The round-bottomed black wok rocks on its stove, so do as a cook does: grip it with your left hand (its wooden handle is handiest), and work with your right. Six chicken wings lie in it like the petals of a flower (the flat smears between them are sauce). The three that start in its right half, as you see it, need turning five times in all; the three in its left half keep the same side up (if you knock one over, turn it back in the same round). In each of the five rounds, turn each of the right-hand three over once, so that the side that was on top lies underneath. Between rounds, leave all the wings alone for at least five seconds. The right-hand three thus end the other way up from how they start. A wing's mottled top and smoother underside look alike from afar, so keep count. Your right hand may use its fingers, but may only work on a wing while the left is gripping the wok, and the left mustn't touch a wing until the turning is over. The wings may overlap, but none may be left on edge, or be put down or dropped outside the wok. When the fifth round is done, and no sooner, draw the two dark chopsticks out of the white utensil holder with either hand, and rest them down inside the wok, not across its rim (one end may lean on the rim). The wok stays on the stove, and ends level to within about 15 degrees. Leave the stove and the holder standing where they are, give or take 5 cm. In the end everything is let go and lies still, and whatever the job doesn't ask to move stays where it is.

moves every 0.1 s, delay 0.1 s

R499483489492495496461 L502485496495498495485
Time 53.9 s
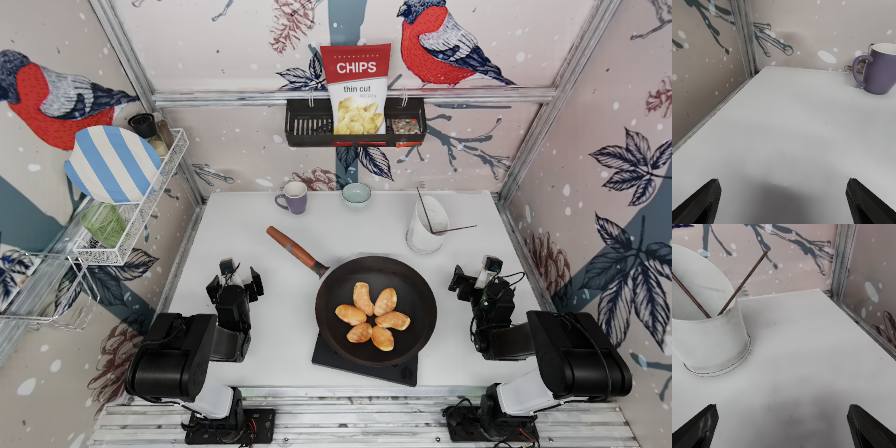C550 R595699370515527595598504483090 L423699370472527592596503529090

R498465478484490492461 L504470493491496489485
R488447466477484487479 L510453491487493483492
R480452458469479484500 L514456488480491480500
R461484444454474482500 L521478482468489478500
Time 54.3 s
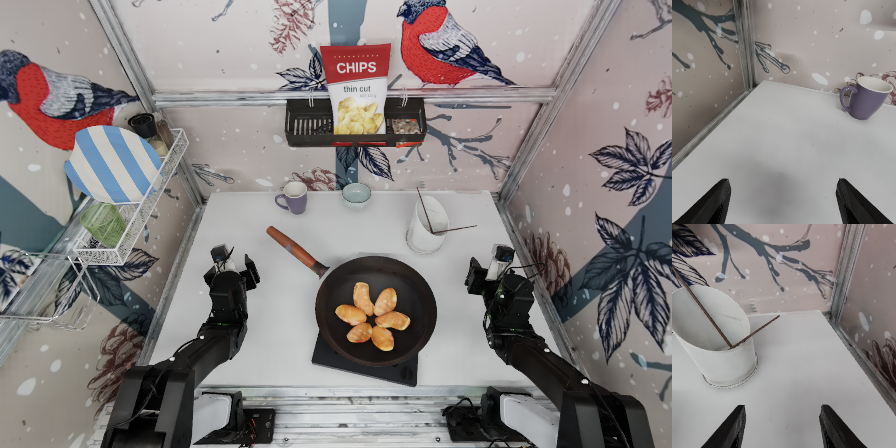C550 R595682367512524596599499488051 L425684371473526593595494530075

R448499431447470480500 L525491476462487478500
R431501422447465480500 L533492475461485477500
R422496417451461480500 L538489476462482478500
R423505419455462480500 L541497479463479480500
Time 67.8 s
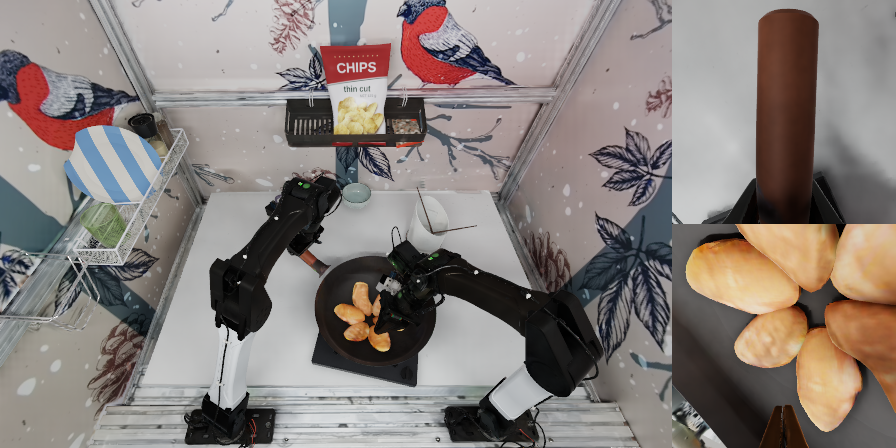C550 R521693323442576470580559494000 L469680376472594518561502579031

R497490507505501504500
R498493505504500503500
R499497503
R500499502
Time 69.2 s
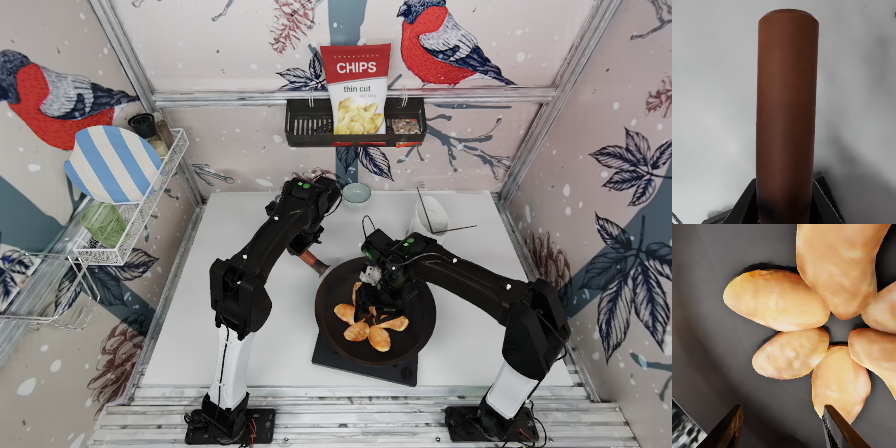C550 R515689327460588474589544512055 L469680376472594518561502579031

R531523492502488457500
R529512495501494471500
R526505496500498482500
R519502497500500487500
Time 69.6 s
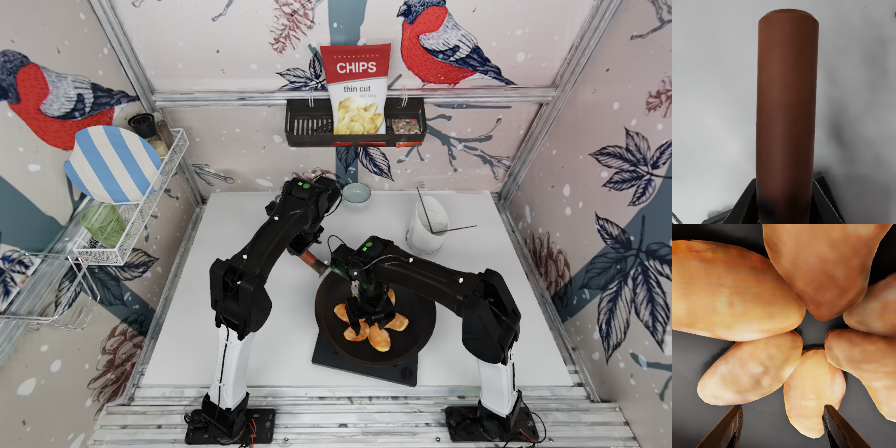C550 R517697324501596473596507528055 L469680376472594518561502579031

R514503498500500490500
R511503498500500491500
R509503499500501493500
R505504499499501495500
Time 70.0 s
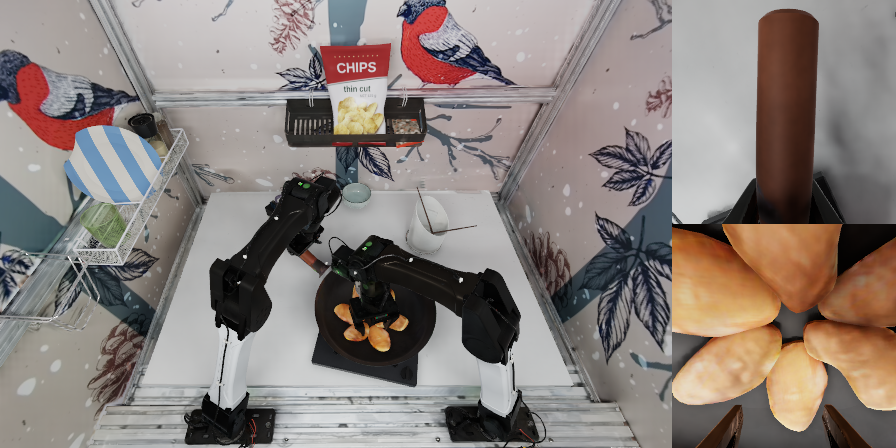C550 R520697324506596474596501528055 L469680376472594518561502579031

R503503499
R501502499
hold
hold
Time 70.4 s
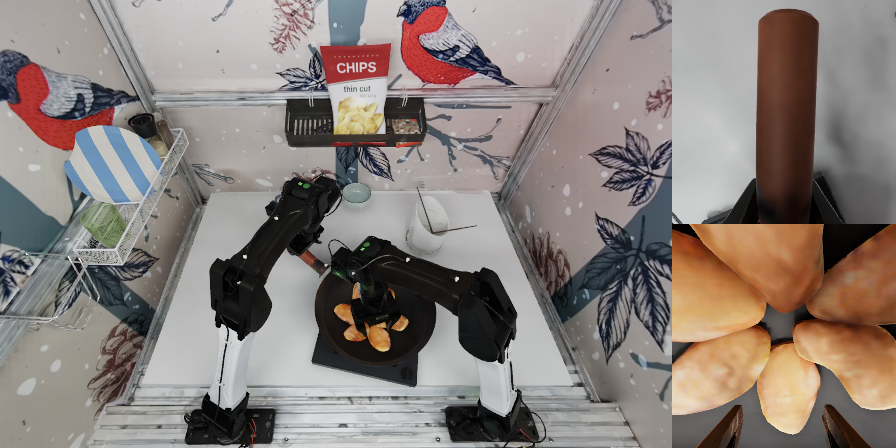C550 R522698324511596473596497527055 L469680376472594518561502579031

hold
R500506496499497502494
R500512493499495503494
R501516492499495503494
R499515492499495504500
R496510495501496505500
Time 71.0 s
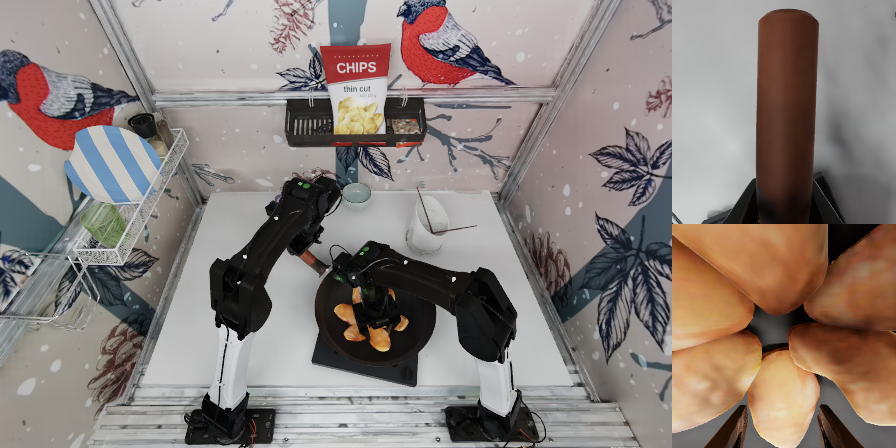C550 R523701323513595471596496528048 L469680376472594518561502579031

R495508495501497505500
R496505496501497505500
R496503496501497504500
R497503496501497504500
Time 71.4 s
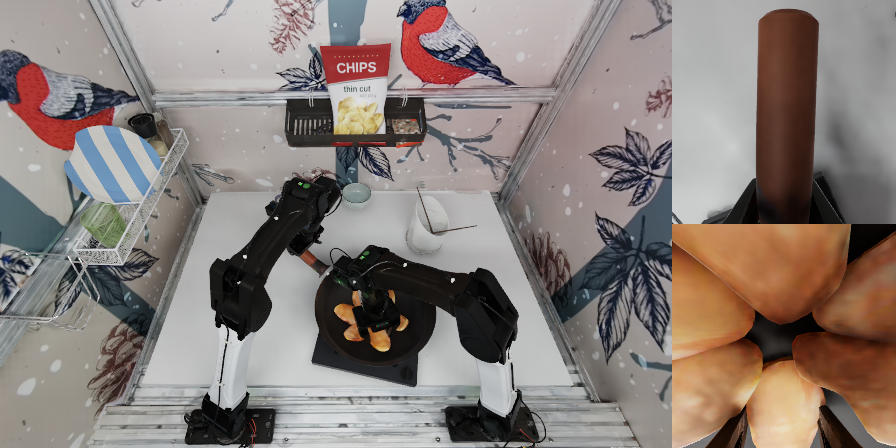C550 R523704322512595471596497529047 L469680376472594518561502579031

R497502497501497504500
R497502496501497504500
R497502496500497503500
R497502497500498503500
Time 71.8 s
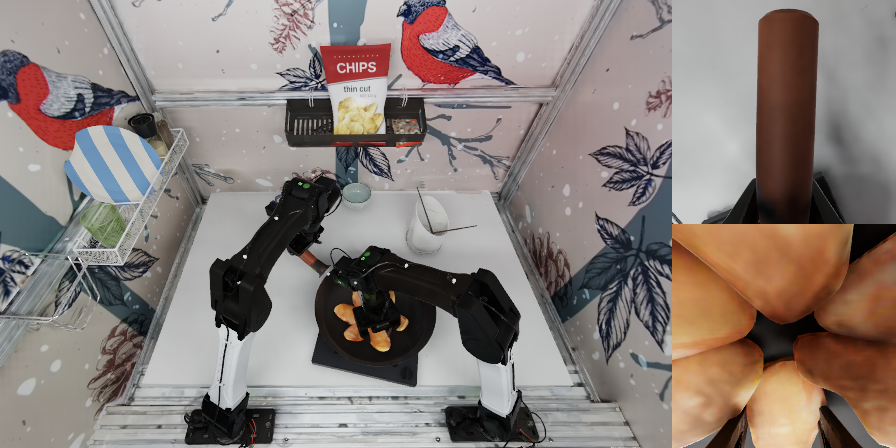C550 R523704322511595472595497530047 L469680376472594518561502579031

R497502497
R498502498
R498501498
R498501498
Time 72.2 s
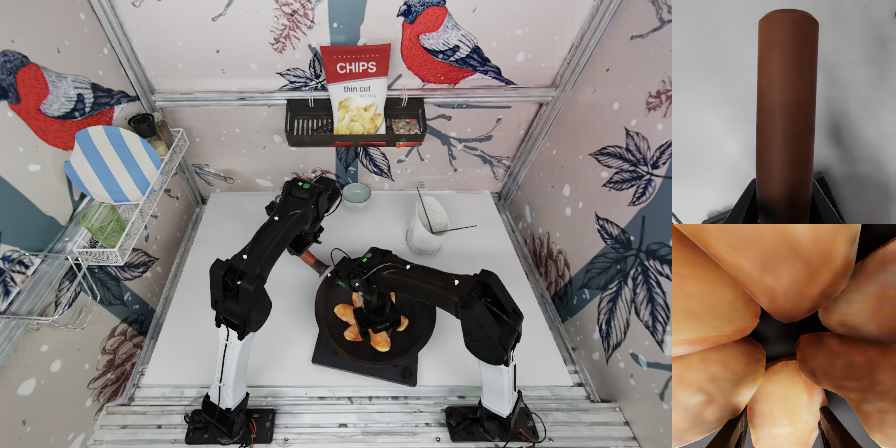C550 R523704322510596473595499531047 L469680376472594518561502579031

R498501498
R498501498
R498501498
R498501498
R498501498
R498501498
R498501499
R498501498
R498502498
R498503498
R498503498
R498503498
R498503498
R498503498
R498503498
R498503498
R498503498
R498503498
R498503498
R498503498
R498503498
R499503498
R498503498
R498502498499500500494
R498502498499500500494
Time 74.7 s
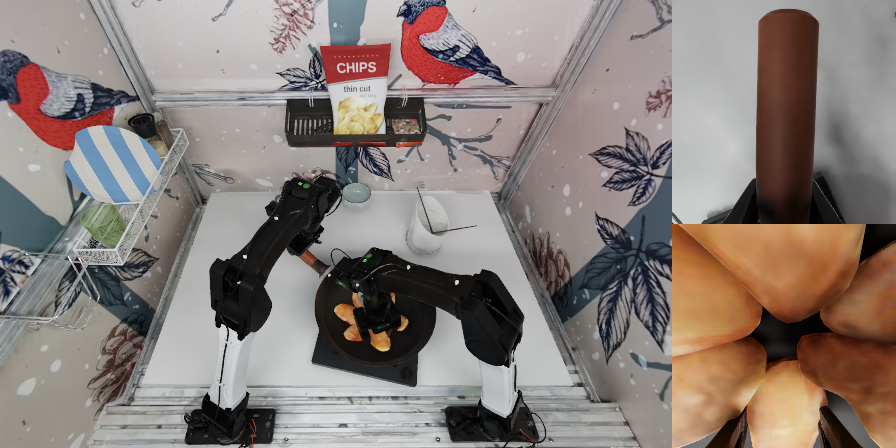C550 R523705322510596474595499532047 L469680376472594518561502579031

R498502498499500500488
R499503497498501499488
R500503497498501499488
R502504496497501498488
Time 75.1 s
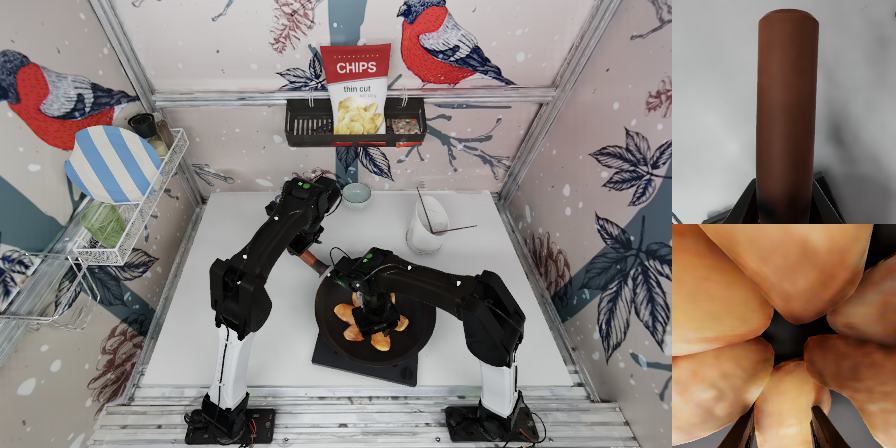C550 R522704322508597475595500532037 L469680376472594518561502579031

R503505496497501497488
R504505496496501497488
R506506495496501496488
R507507494496501496488
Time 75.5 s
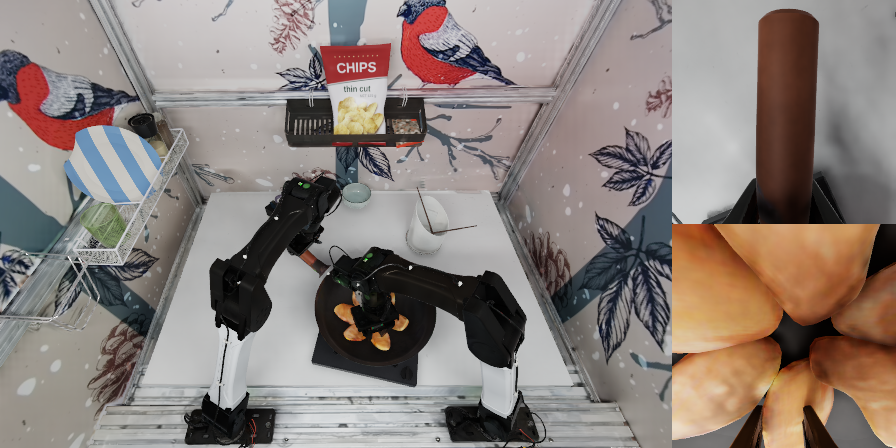C550 R521703323506597477594502533026 L469680376472594518561502579031

R507508494496501495488
R508509494495502494489
R509509493495502494489
R509509493495502494490
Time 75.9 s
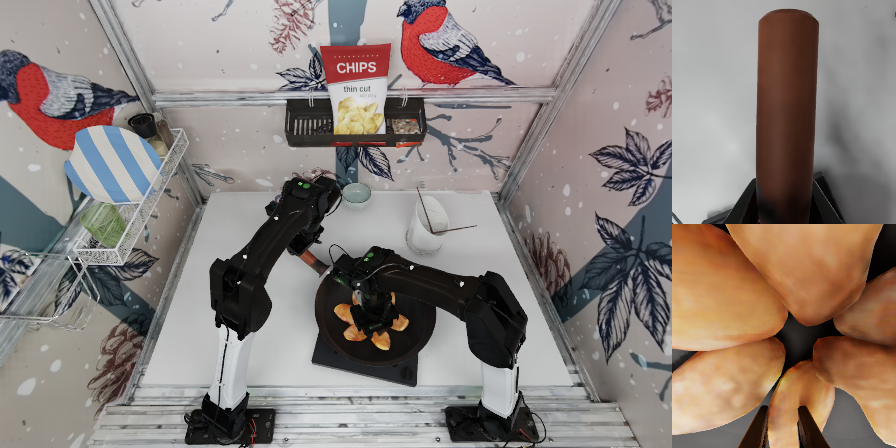C550 R520703323505597478594503533019 L469680376472594518561502579031

R509510493495502494490
R509510493494501493491
R510510493494502493494
R509502496494502493504
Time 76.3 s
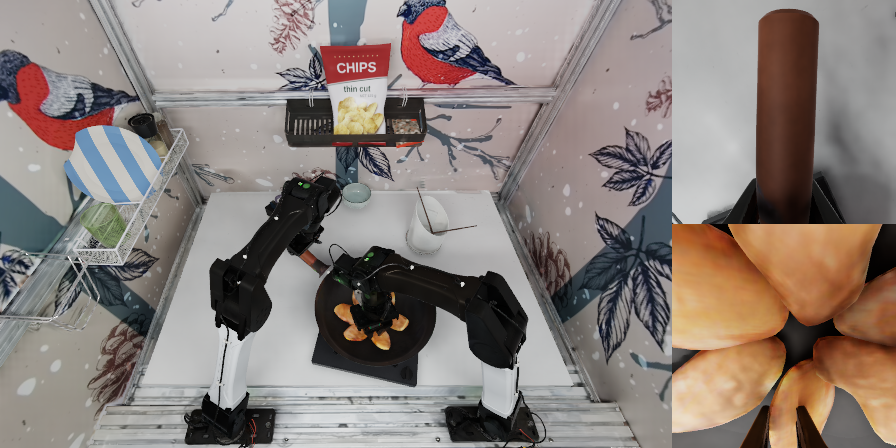C550 R520702323505597478594503533017 L469680376472594518561502579031

R508494500494502493500
R506484504494502493500
R506474508495502494500
R506475508496506504504
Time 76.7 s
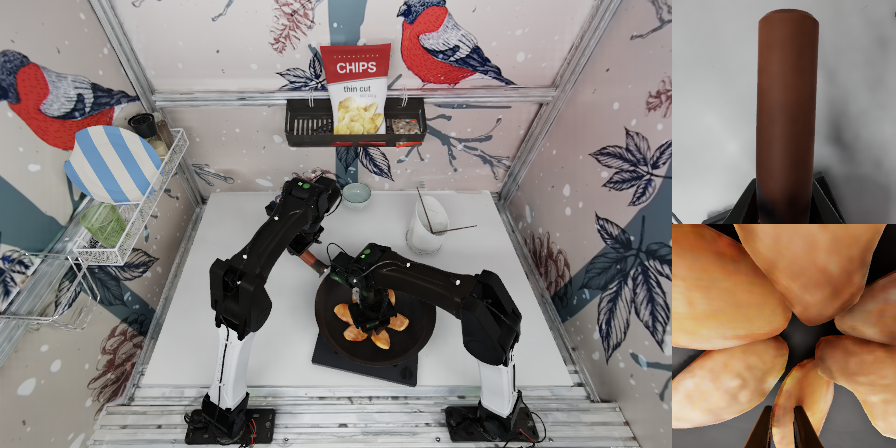C550 R519701324506597475594502533013 L469680376472594518561502579031

R509479507496510513504
R511483506496515522504
R506480510497518531504
R497478512499520536504
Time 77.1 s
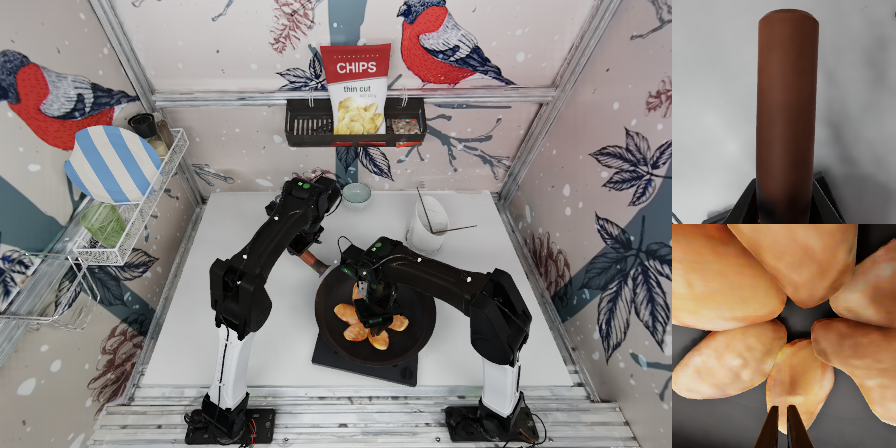C550 R521698322492594468596516523004 L469680376472594518561502579031

R491478513499520539504
R489482511499518537504
R489484511498517536500
R489484512500513526500
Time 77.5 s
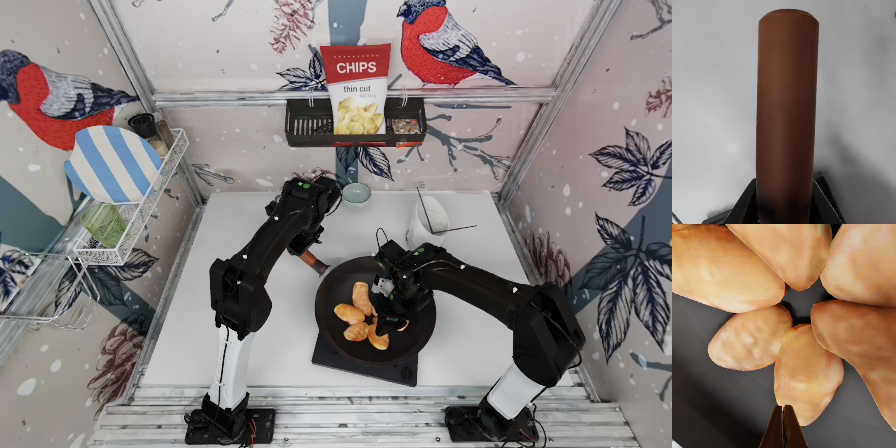C550 R522695322455583468587548504000 L469680376472594518561502579031

R490484514502509516500
R491484516504505509500
R496487515504504505500
R500489512503504503500
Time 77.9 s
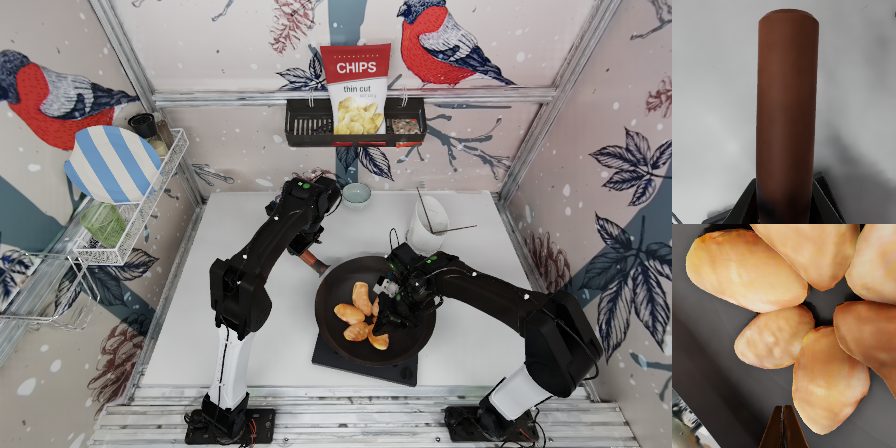C550 R520694322441575469579561498000 L469680376472594518561502579031

R501489512503504502500
R502490511503504501500
R501491509503503501500
R500494506
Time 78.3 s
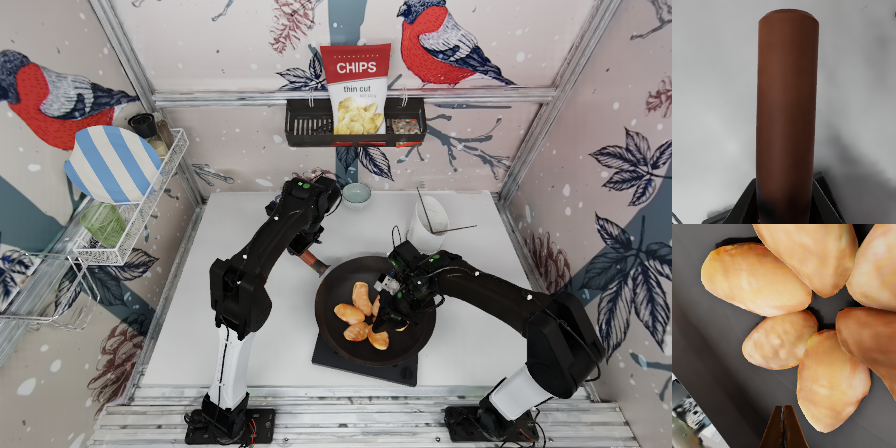C550 R520692324439574471578563496000 L469680376472594518561502579031

R500498503
hold
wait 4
R501503499500496486540
R501504497499492473540
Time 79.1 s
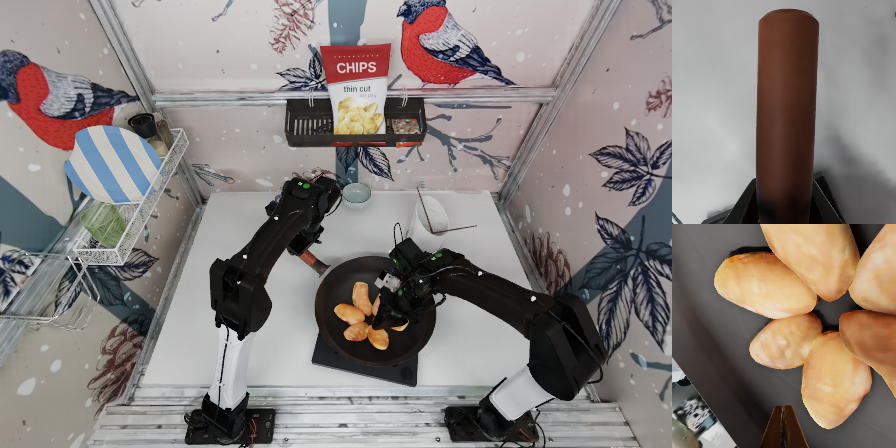C550 R520691325439574473578563496008 L469680376472594518561502579031

R503512494498488459539
R509526485494486449516
R520534480493488444508
R528533479494489443500
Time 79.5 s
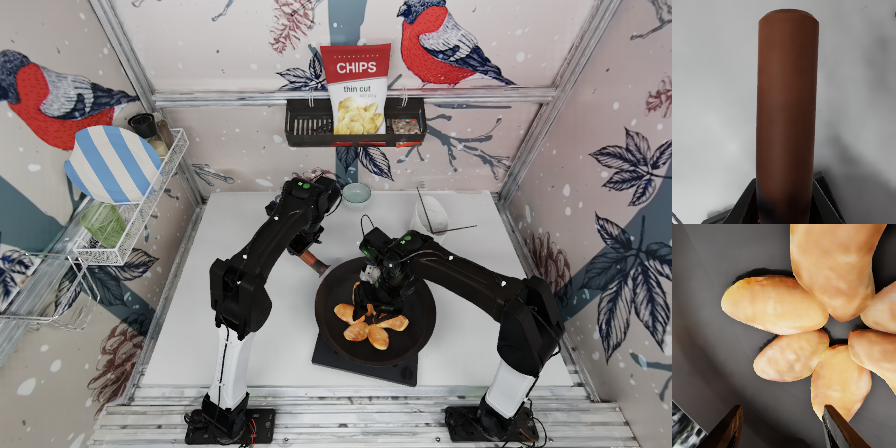C550 R514691328466590472592537509055 L469680376472594518561502579031

R530522482495493457500
R528511485496496471500
R526504488496499482500
R519503490496499488500
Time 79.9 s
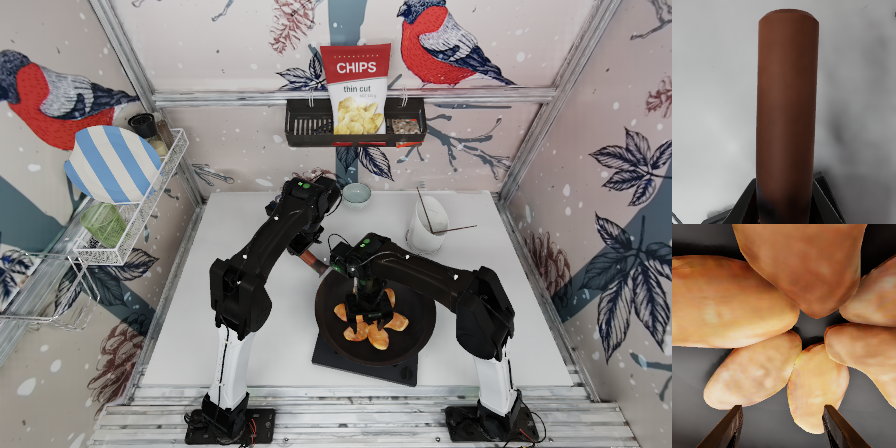C550 R515698325499595468599506515055 L469680376472594518561502579031

R514504492496499491500
R511504492497499492500
R509504493497500494500
R506504495497500495500
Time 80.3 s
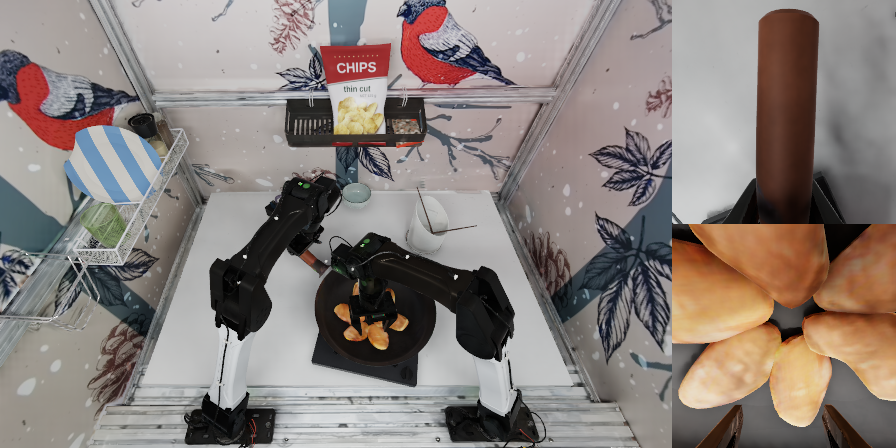C550 R519697324506594467599499515055 L469680376472594518561502579031

R503504496498500497500
R502504497
R500501498
hold
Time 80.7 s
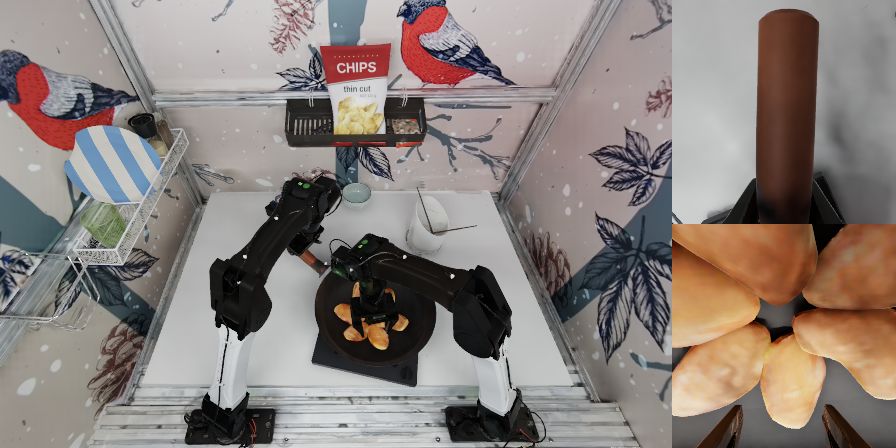C550 R520698323509593466599496515055 L469680376472594518561502579031

hold
hold
hold
hold
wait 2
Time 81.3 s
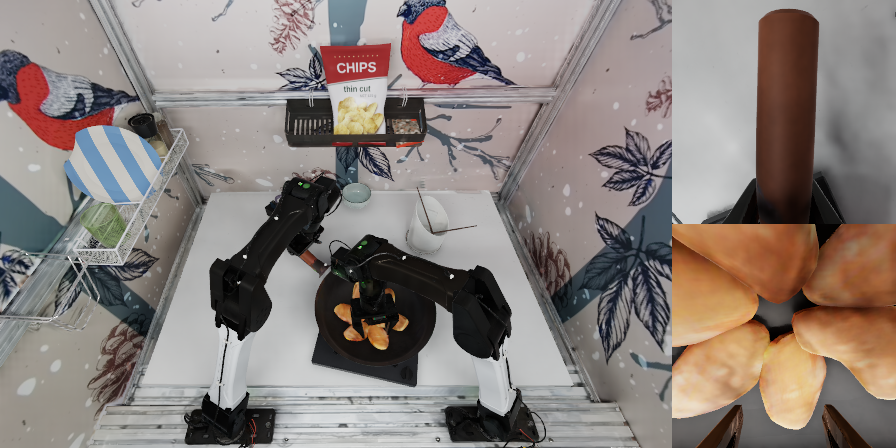C550 R521698322509593465599496515055 L469680376472594518561502579031

hold
R501506498501497501494
R503513496502495502494
R502515496502495502491
R499511499503496504494
R495504503505497506500
